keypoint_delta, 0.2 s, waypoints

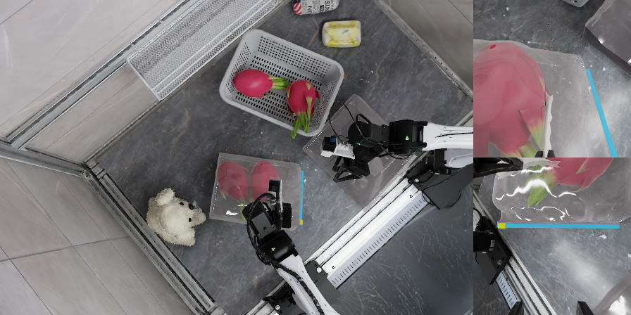R 295 1170 120, -53 71 -46, 10 59 80, 39. L 122 1213 45, 22 78 59, 98 -19 -11, 2. Camera 1351, 0 99 14, 100 0 0

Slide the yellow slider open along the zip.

R488512469511503495496494492 L523495474484492518494494511
